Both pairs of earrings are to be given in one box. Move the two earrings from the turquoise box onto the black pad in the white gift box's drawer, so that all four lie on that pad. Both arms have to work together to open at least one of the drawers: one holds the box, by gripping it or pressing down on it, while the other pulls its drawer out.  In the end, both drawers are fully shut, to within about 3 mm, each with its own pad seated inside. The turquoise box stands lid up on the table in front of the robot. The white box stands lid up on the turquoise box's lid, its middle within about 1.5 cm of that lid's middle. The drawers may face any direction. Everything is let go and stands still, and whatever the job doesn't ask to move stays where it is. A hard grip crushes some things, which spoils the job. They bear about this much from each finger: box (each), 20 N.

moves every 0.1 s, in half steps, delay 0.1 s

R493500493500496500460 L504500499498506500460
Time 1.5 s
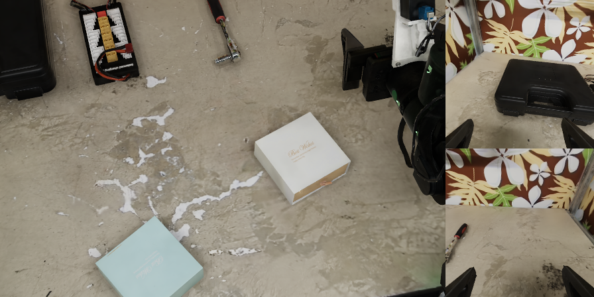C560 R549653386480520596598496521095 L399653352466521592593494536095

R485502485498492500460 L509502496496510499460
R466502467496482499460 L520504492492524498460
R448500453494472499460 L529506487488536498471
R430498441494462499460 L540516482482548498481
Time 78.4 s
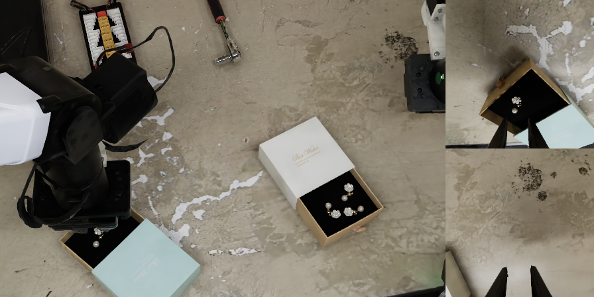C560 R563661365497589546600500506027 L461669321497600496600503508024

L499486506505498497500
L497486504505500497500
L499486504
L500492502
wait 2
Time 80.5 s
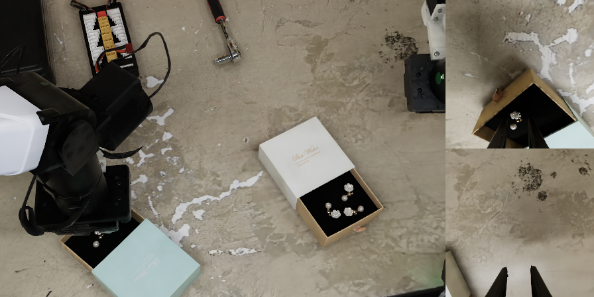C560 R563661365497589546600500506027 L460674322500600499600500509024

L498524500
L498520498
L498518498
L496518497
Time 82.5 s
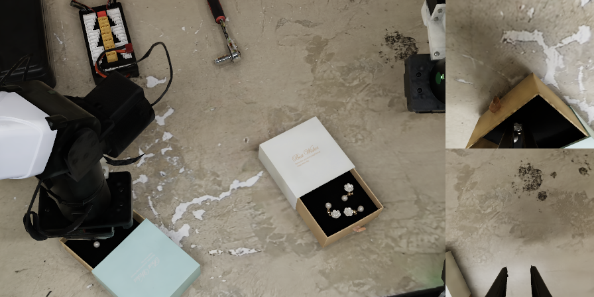C560 R563661365497589546600500506027 L460677322499600498600501509010

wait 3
L500486500
L500472500
L500446500
L502420502
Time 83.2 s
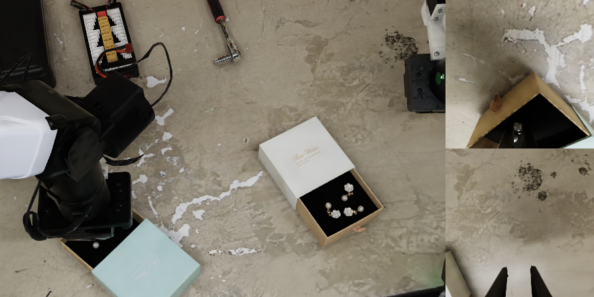C560 R563661365497589546600500506027 L460677322499600497600502509010

L507402505504502499500
L508396502
L527420499504516501500
L543442498505526503500
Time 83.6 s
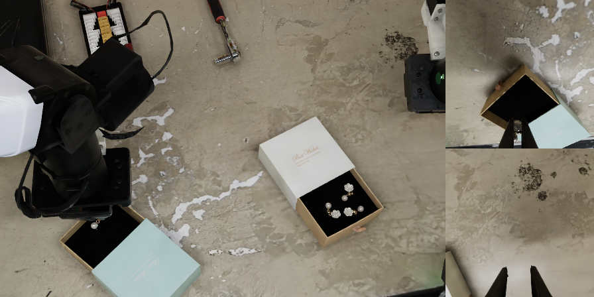C560 R563661365497589546600500506027 L462665324500600500600500508010

L566466499507538504500
L576482505509542504500
L557492509507532504500
L560492514510534502500
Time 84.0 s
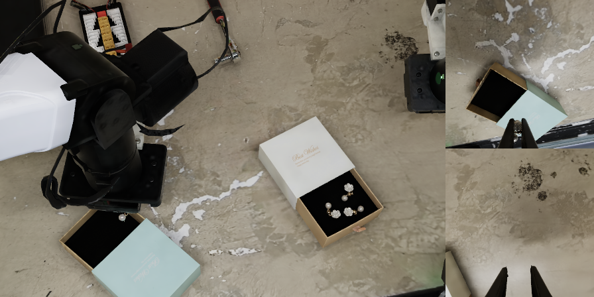C560 R563661365497589546600500506027 L472661324500600503599501490010

L571488520514538501500
L563486521513532498500
L572488518515536497500
L578488519515538495500
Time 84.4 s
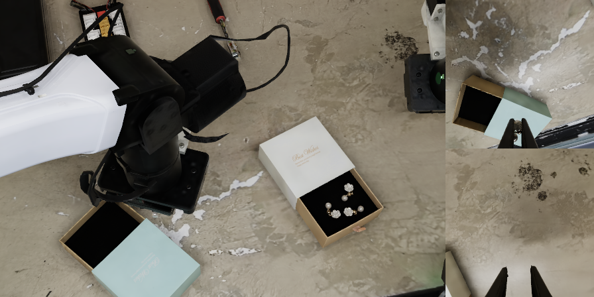C560 R563661365497589546600500506027 L482661325499600506596502472010

L567488521513532494500
L577488523513536494500
L581488522515540495500
L571488520513534494500
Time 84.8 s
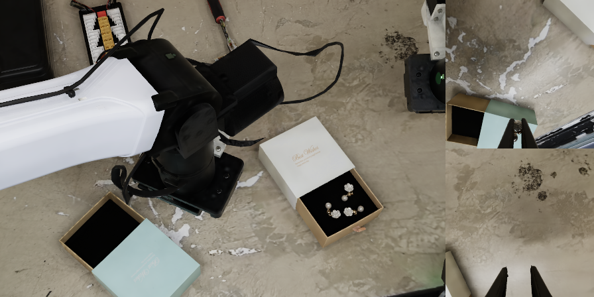C560 R563661365497589546600500506027 L492661327502599510590503456010

L578488518514536493500
L582486520514540491500
L573486521514534491500
L580488518514538491500
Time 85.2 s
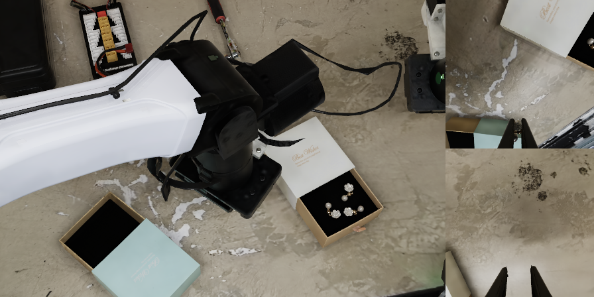C560 R563661365497589546600500506027 L502661329506599514580503441010

L586488517512540490500
L576486517512534490500
L581488514510538490500
L587488513511542488500
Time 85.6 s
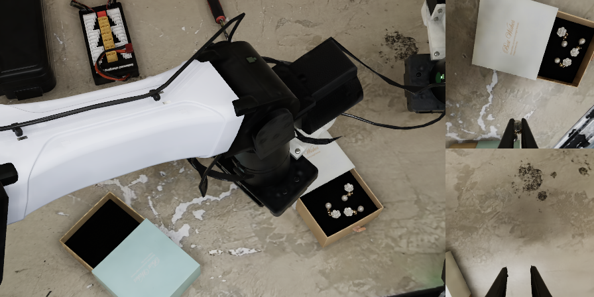C560 R563661365497589546600500506027 L512662331512598517569504428010

L579486512508536489500
L578492507506536489500
L575492505504536489500
L575492505505536487500
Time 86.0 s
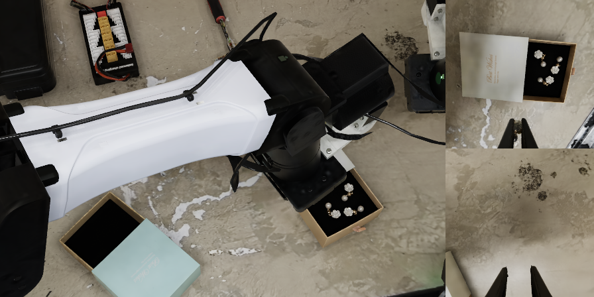C560 R563661365497589546600500506027 L522662334517597519556506417010

L557492499502528488500
L548500495502522490500
L545504497502518490500
L545506499502516488500
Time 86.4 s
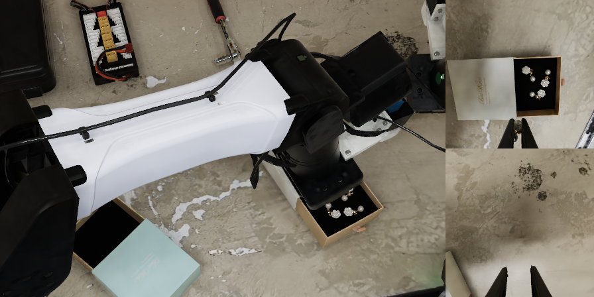C560 R563661365497589546600500506027 L528664334520596517545506411010

L543506498502514488500
L541502500500512488500
L539498500500510488500
L535502499500508488500
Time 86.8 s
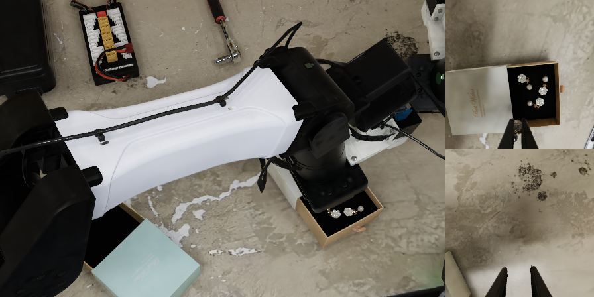C560 R563661365497589546600500506027 L530667334522596517541507409010

L533502498500506488500
L531502498500506488500
L525502495500504492500
L520504494499504494500
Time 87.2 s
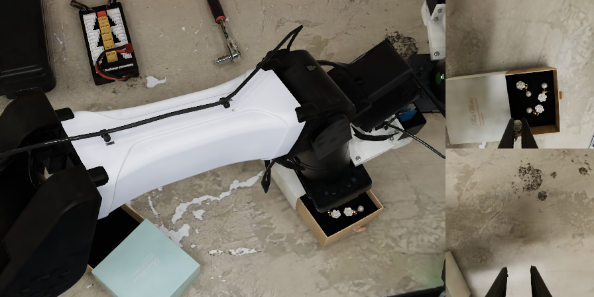C560 R563661365497589546600500506027 L532667335524595517540507408010

L518504493499504494500
L518504493499504494500
L518502493499504494500
L518500493497504493500
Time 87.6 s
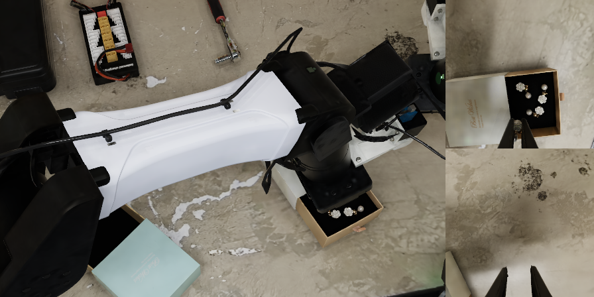C560 R563661365497589546600500506027 L532667335525595517539507408010

L516500493497502495500
L511502494
L509500498
L506494501
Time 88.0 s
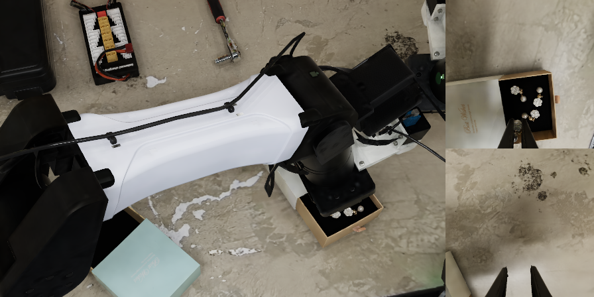C560 R563661365497589546600500506027 L534669334526595516538505408010

L505490503
L505488505
L503490505
L500496502
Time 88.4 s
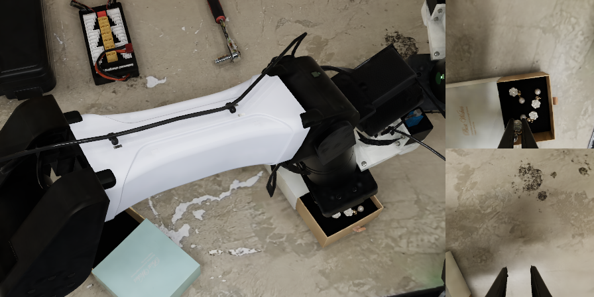C560 R563661365497589546600500506027 L534668334527595516538505408010

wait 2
L498506500
L498510500
L500516500
L500522498
L498530498
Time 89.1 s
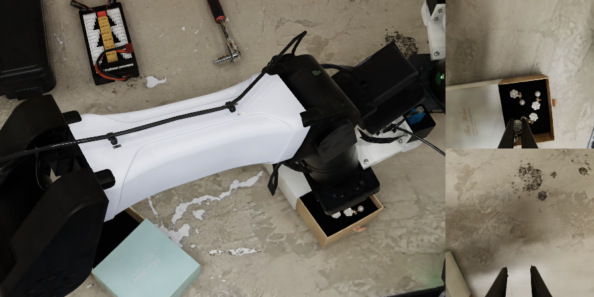C560 R563661365497589546600500506027 L535667334528595516538505408010

L495536497
L493540495
L493538495
L495534497
